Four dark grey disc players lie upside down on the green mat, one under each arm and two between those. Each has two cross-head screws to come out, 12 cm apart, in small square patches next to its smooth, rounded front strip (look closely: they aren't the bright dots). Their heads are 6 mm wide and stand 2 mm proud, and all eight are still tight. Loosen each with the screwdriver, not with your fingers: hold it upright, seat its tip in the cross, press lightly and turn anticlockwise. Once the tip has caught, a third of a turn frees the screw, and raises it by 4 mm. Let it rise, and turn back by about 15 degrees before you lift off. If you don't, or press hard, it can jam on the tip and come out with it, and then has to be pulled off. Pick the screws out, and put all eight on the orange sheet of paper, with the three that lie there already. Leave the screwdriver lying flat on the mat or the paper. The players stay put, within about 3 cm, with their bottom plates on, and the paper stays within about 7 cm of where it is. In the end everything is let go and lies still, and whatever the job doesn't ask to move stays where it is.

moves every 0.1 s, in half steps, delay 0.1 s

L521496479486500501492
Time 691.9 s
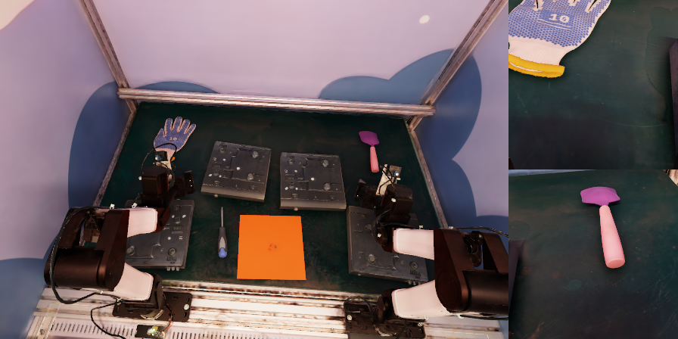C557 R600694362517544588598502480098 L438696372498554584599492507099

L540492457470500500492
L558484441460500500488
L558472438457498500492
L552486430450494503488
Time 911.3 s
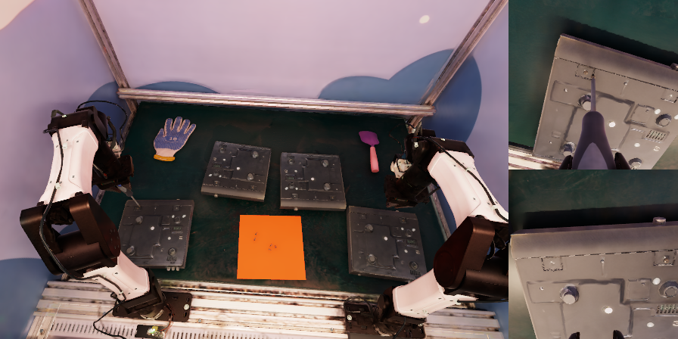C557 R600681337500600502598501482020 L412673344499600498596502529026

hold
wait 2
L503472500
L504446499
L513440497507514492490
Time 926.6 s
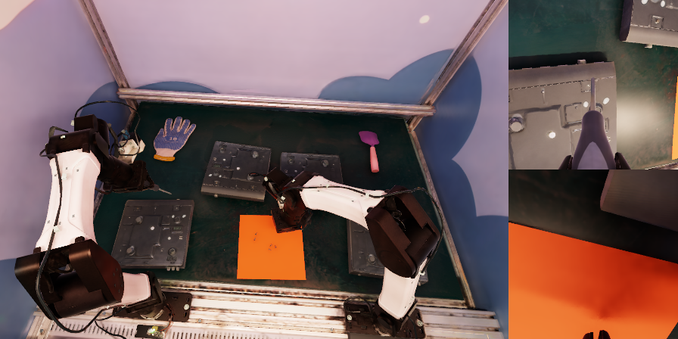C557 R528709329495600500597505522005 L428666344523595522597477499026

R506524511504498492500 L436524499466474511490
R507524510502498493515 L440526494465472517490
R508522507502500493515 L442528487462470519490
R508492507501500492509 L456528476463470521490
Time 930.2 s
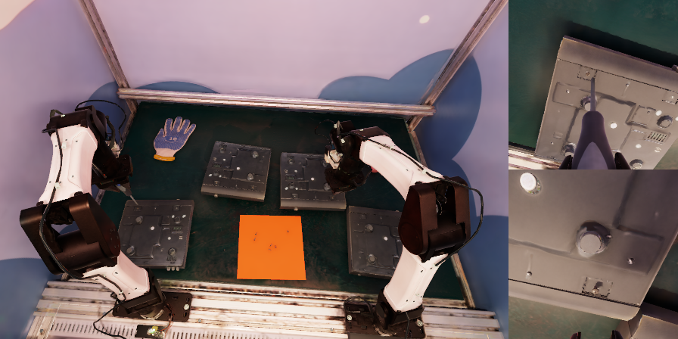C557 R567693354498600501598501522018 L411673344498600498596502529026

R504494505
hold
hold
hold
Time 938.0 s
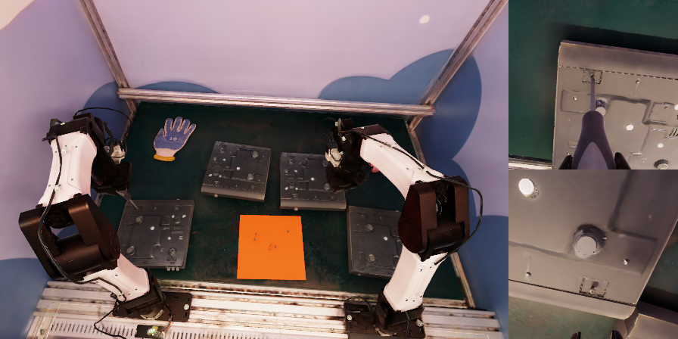C557 R567692355498600501598501522019 L410676343498600500599502516026

L503506500502436499490
L502508503500428497490
L502508503500424497490
L504508505500422497490
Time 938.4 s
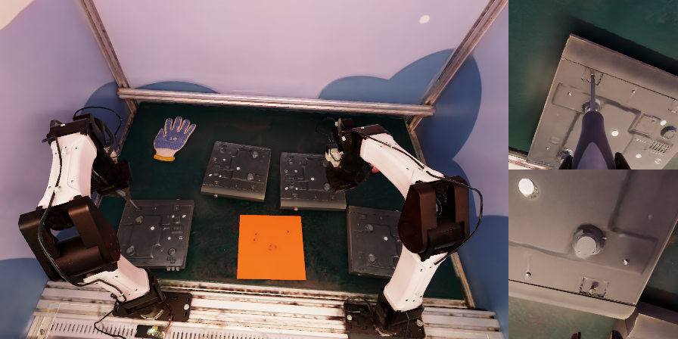C557 R567692355498600501598501522019 L410676343499600500591501541026

L504512505500422497490
L504510505500420497490
L504508505499420496490
L502506506500424497490
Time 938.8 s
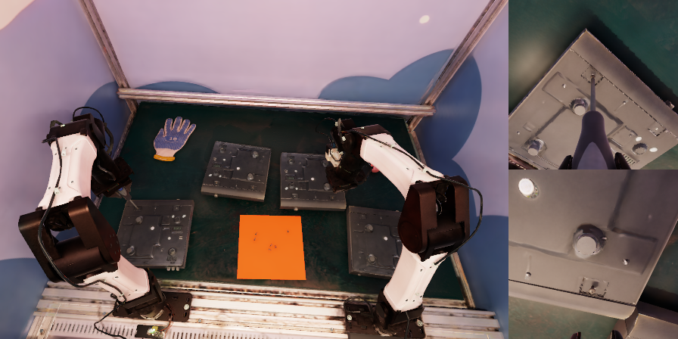C557 R567692355498600501598501522019 L410676343500600500568500574026

L502506506500428497490
L502508506499432498490
L502506509499434498490
L502508509499436498490
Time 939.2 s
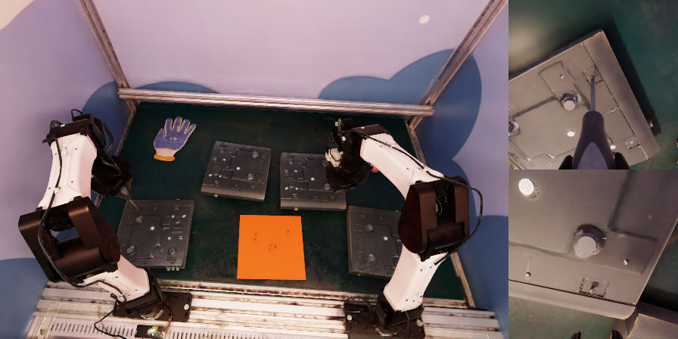C557 R567692355498600501598501522019 L410676342501600500544499590026

L502510509499436498490
L502512509499436498490
L502510509499436498490
L502510509499436498490
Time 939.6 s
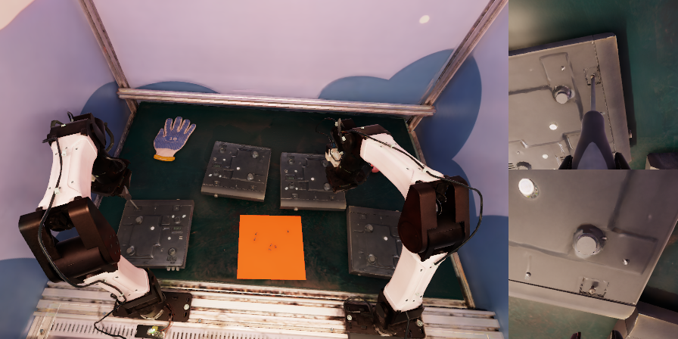C557 R567692355498600501598501522019 L410676342502600501516499599026

L502508509499436498490
L500508510499436498490
L500508510499438498490
L500506510496440498490
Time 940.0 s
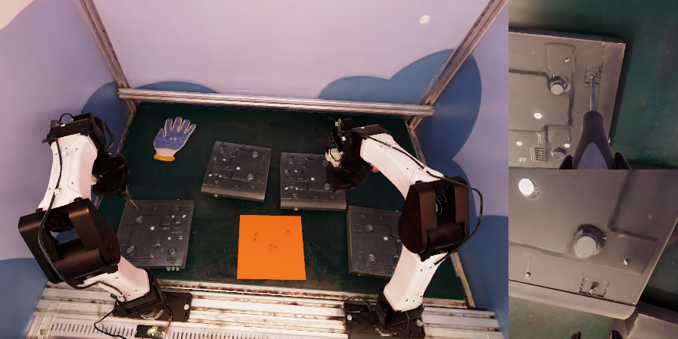C557 R567692355498600501598501522019 L410676342502600502488499599026

L500506510496440498490
L500506510496440498490
L500506510496440498490
L500506510496456498490
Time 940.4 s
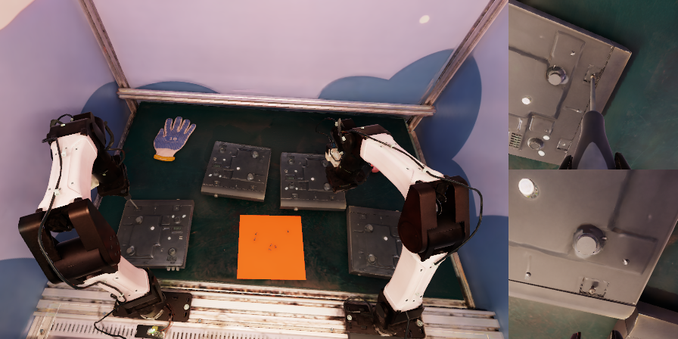C557 R567692355498600501598501522019 L410676342502600502458499591026

L499508511497472500490
L499512511497486500490
L499516511497492500490
L500500500500500500490
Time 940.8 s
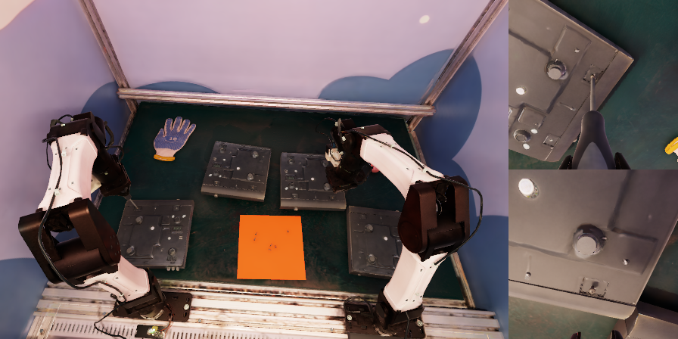C557 R567692355498600501598501522019 L410676342503600503449499586026

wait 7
L500510497496498498490
L502520493492498496490
L502520493493506498490
L504520495493512498490
L504520495493518498490
L502520493492522499490
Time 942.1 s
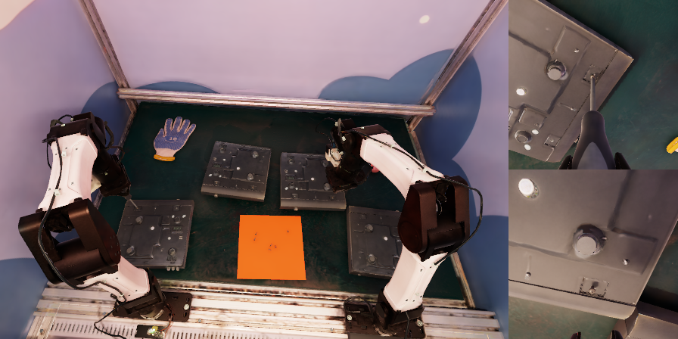C557 R567692355498600501598501522019 L410676342503600503452499588026

L504520492492524499490
L504520492492526499490
L503520490492526499490
L501520492492526499490
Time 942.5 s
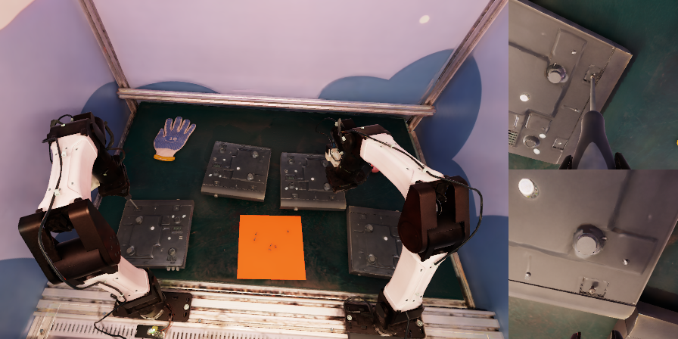C557 R567692355498600501598501522019 L410676342502600502462499593026

L502520493492526499490
L502520493492526499490
L502520493492512499490
L502520493492498496490
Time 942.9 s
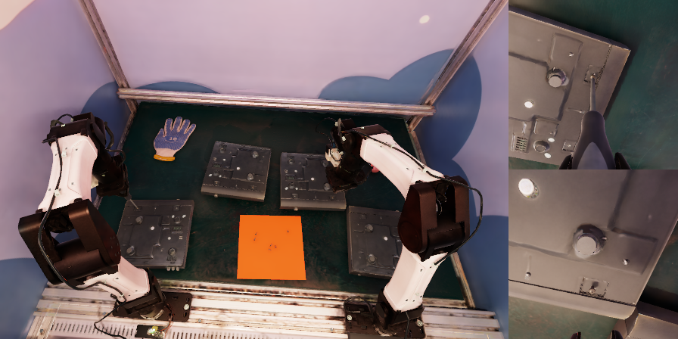C557 R567692355498600501598501522019 L410676342502600502472498596026

L500506497496494498490
L498494501500494500490
L500472503
L499450506
L497446512513504507490
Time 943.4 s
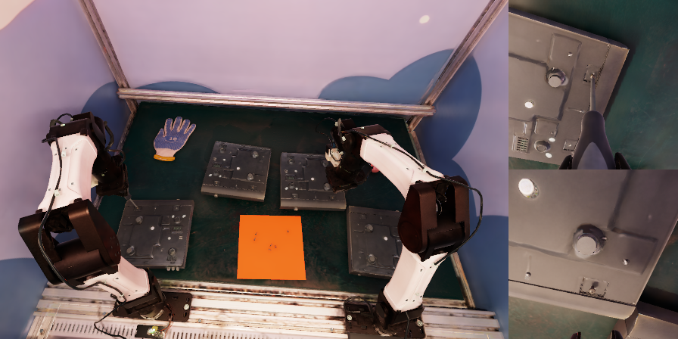C557 R567692355498600501598501522019 L409673343501600504472496596026

L497462512520512513490
L493482530525518519490
L486486561531522524490
L478494593534524524490
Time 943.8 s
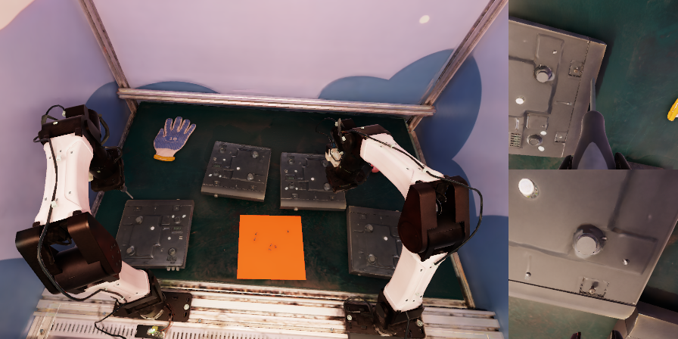C557 R567692355498600501598501522019 L409667346495599515478484596026

L473504606532522526490
L472508605528518524490
L480510579513550530490
L485510552499582538490
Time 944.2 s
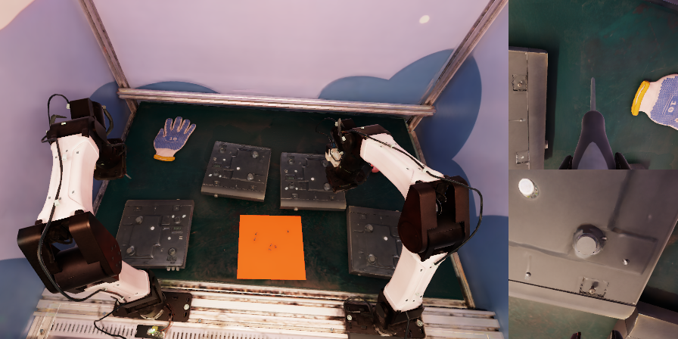C557 R567692355498600501598501522019 L406668358488595530493469595026

L490506530490608546490
L494506522483620551490
L496508518480626553490
L495508516479630554490
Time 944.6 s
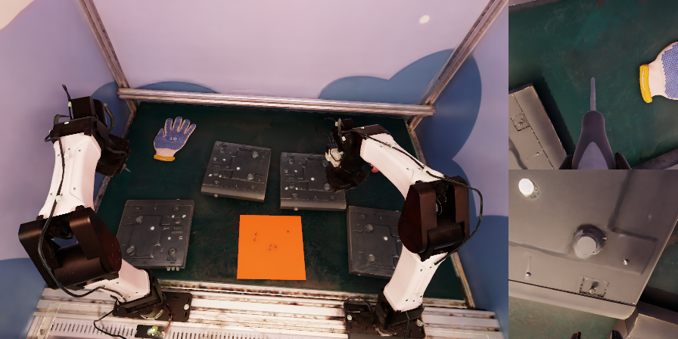C557 R567692355498600501598501522019 L406667361486594532540476588026

L490512546492600549490
L483514576505570542490
L479516597516544533490
L473520609523530533490
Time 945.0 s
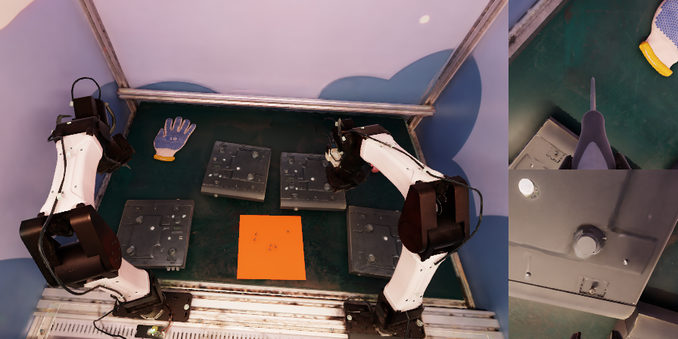C557 R567692355498600501598501522019 L405669367482592536581493558026

L468522613529524531490
L470518606530520530490
L470530602534518532490
L470538596537518535490
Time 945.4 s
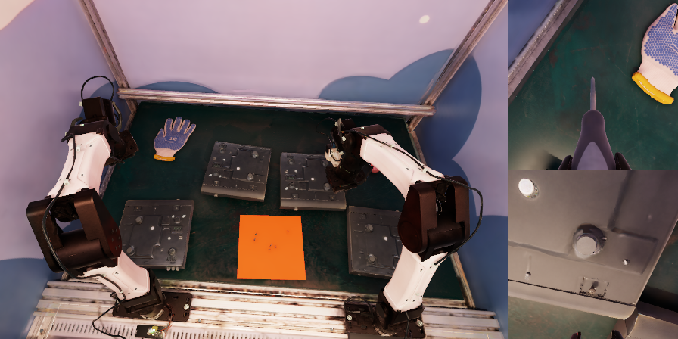C557 R567692355498600501598501522019 L402675378476586546587498549026

L474530581533514530490
L480524569528510524490
L484514558525506516490
L488504547521504511490
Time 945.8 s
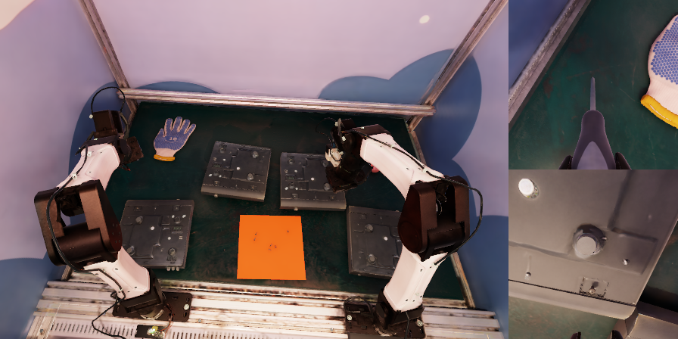C557 R567692355498600501598501522019 L400683383471579553590503544026

L492514539516502508490
L494518535515502506490
L496516531512502506490
L496516528511502504490
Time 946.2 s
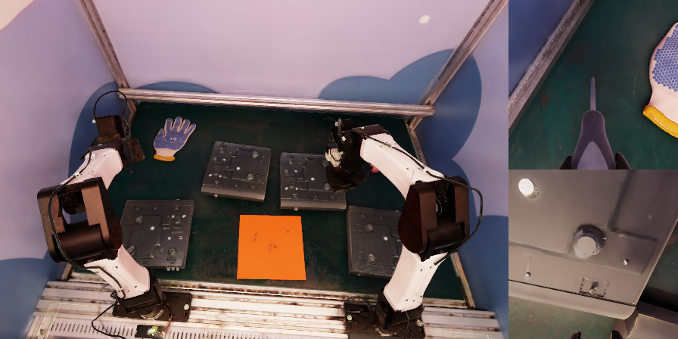C557 R567692355498600501598501522019 L399687384471578555590503543026

L495512529512500506490
L496512528512500506490
L496510528511500504490
L496510528511500504490
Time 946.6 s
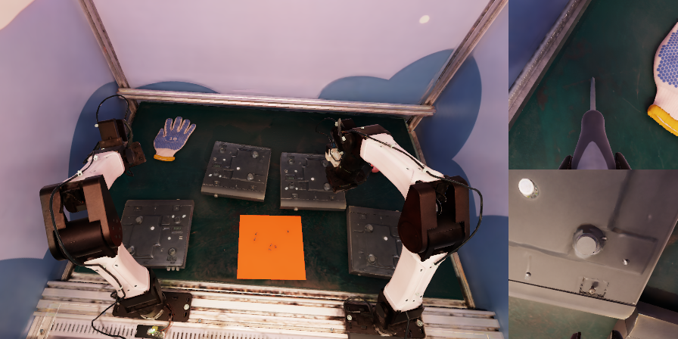C557 R567692355498600501598501522019 L399690384470578556590504543026

L496508528511500504490
L498512527511500504490
L498508524510500503490
L498504524510500503490
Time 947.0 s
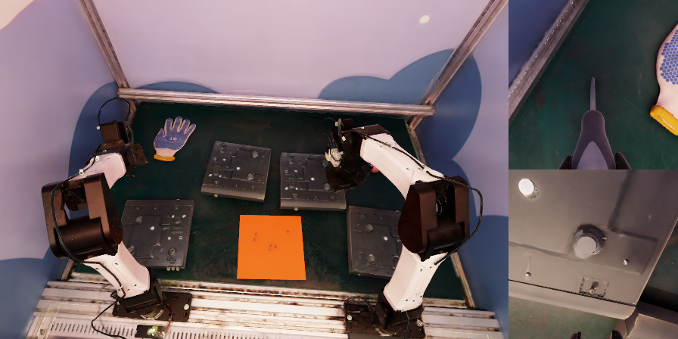C557 R567692355498600501598501522019 L399691384470577556590504543026

L498500524510502503490
L498500524508502504490
L498500524508500504490
L498500524508500504490
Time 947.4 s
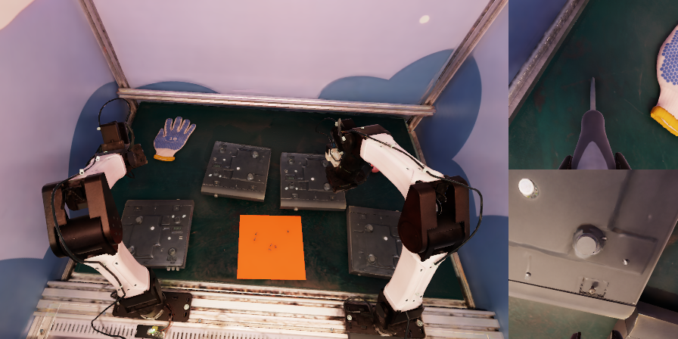C557 R567692355498600501598501522019 L399691385470577557590504543026

L500498520507500502490
L500498513
L498496507
L498496504
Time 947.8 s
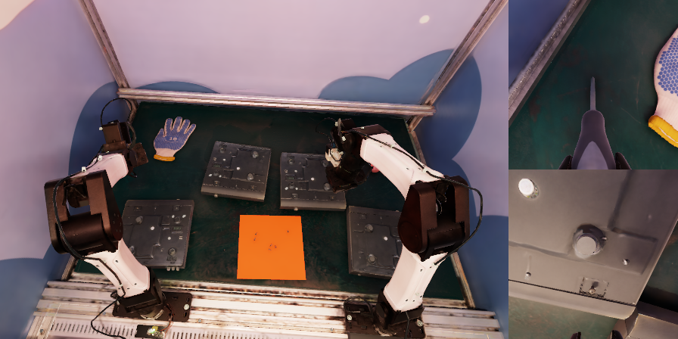C557 R567692355498600501598501522019 L399692387469575559590504543026

L500496503
L500496503
L500496503
L500496503
L500496503
L500496503
L500496503
L498496501
L498496501
L498496501
L498496501
L498496501
L498496501
L500496503
L498496501
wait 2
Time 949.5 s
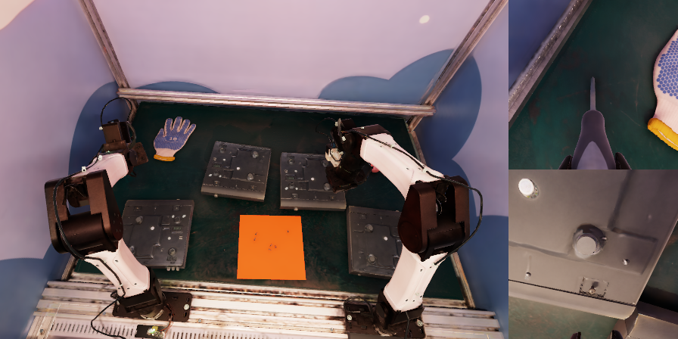C557 R567692355498600501598501522019 L399692387469575559590504543026

hold
L500506500500500500508
L500512500
L504524489
L510538477
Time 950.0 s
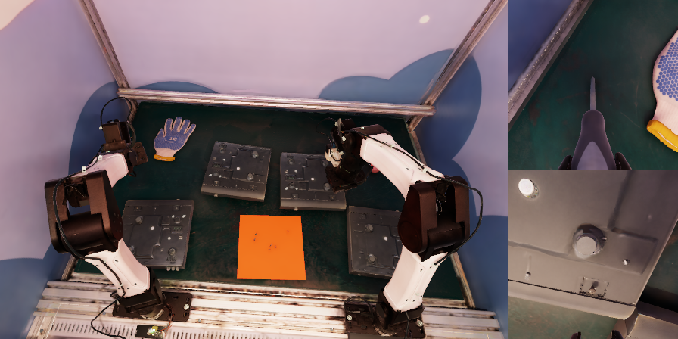C557 R567692355498600501598501522019 L399691388469574560590503543026

L514554466
L518558461
L520562457
L520566454493500498500
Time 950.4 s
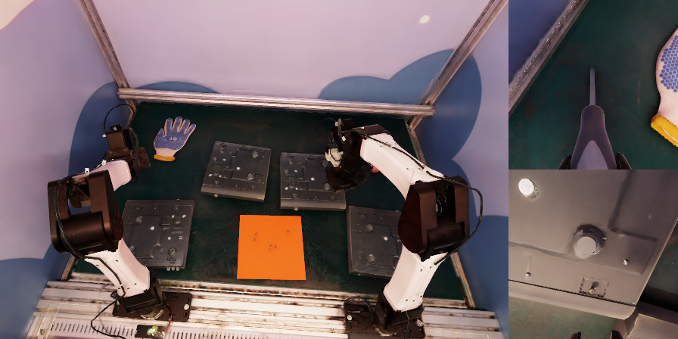C557 R567692355498600501598501522019 L400697385468572562590503543027

L520568457493500498500
L517568459493500498500
L516572462490500497500
L516580465490502497500
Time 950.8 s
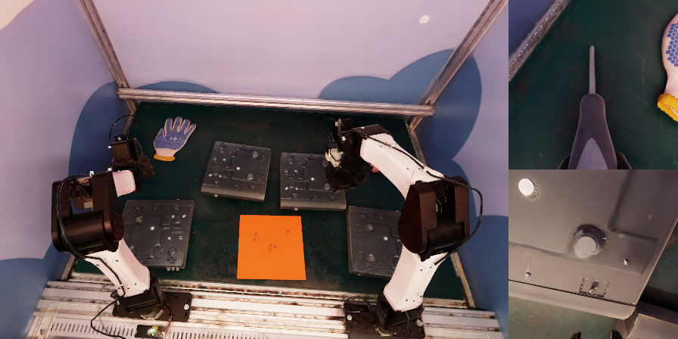C557 R567692355498600501598501522019 L401702382468571563590503543027

L513568467490502497500
L512554470489500496500
L510540474489500496515
L510534474489500496515
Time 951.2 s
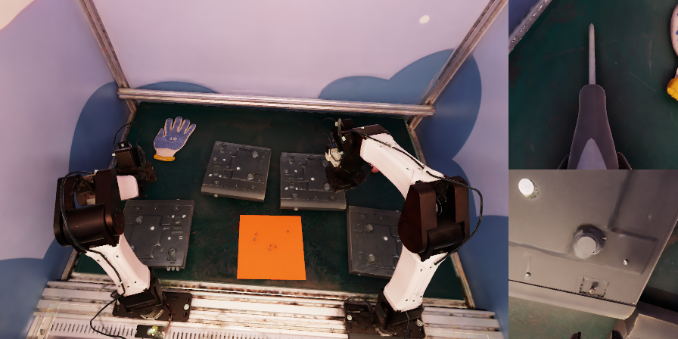C557 R567692355498600501598501522019 L402707381468571563590502543029

L509532475489502499510
L509532475489502499500
L509528478490502497500
L506520485493502498500
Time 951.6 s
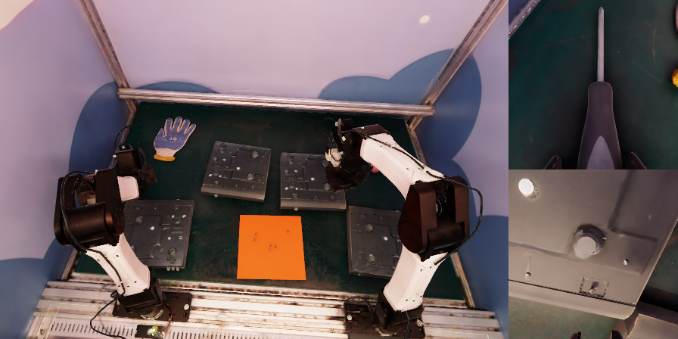C557 R567692355498600501598501522019 L402709379468573561590503543041

L504480492
L503444498
L504426492485502494500
L503404498477504490500
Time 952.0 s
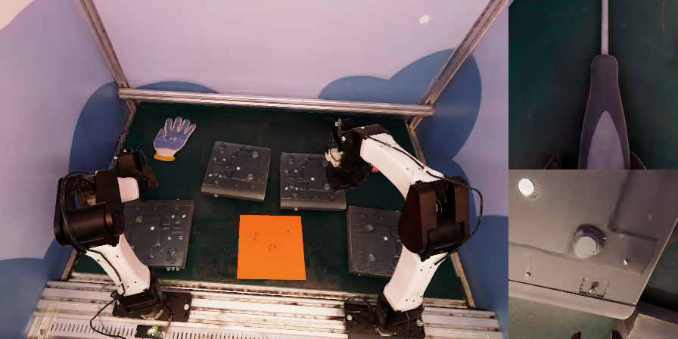C557 R567692355498600501598501522019 L403709376470577556590504543041

L505414486469504486500
L510446460457506483500
L518478418446506479495
L520488394442506477495
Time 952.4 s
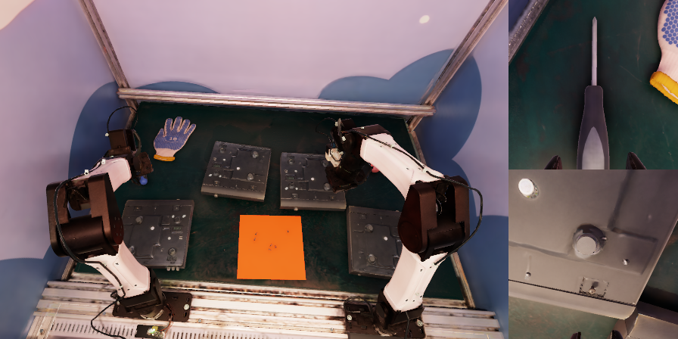C557 R567692355498600501598501522019 L404698378476585546591504540039

L520486381445506477495
L522476377447508477495
L523468386453508478495
L522464400460508480495
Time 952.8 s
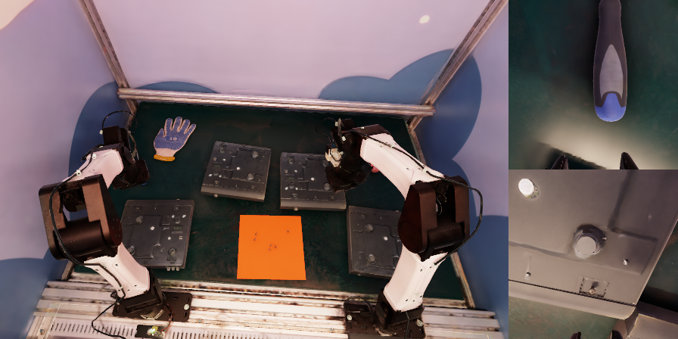C557 R567692355498600501598501522019 L406698363485596522593506537032

L519468413467506483495
L514472433476504485495
L510472444480504487495
L509468453484504489495
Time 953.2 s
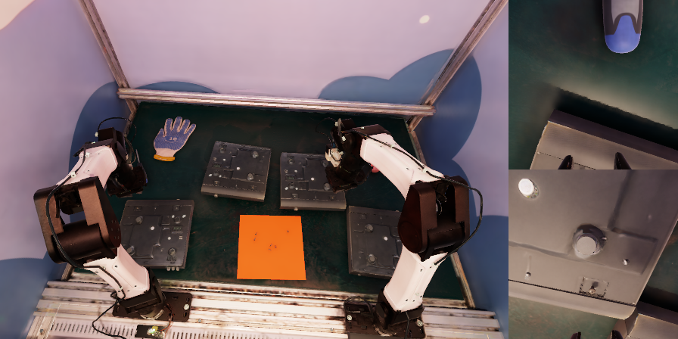C557 R567692355498600501598501522019 L408698353492599508594505535025

L508468458485504491495
R500502500 L508470461488502491500
L506472462488502491500
L505472464490502493500
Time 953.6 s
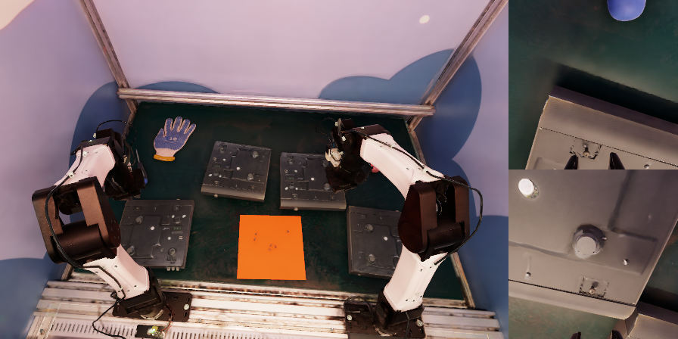C557 R567692355498600501598501522019 L409697350495600502594504533020

L506472465490502493500
L507472467491502492500
L506472472492500493500
L503474478495500494500
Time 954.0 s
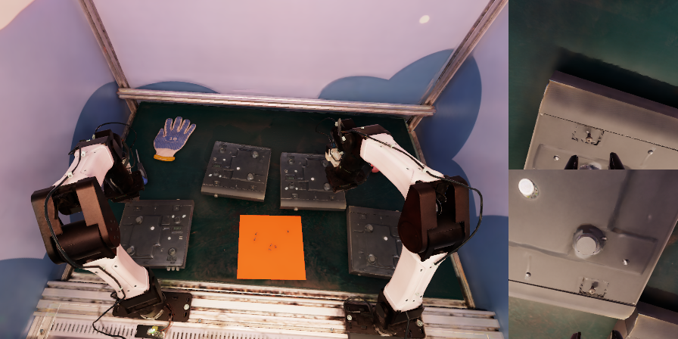C557 R567692355498600502598501522019 L410696347497600498595504532020

L502474483
L502474486
L502476486
L502476486
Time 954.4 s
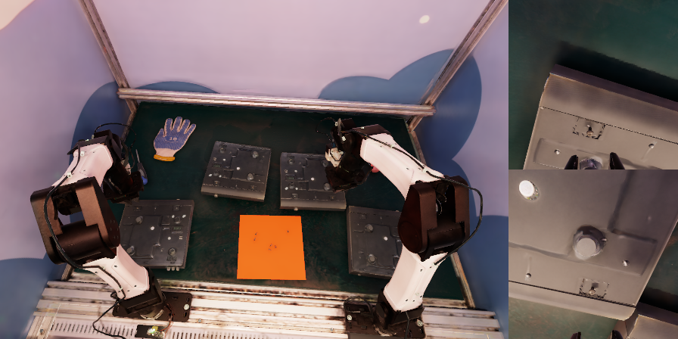C557 R567692355498600502598501522019 L410696346498600497595503532020

L503480488
L503484490
L502492493
hold
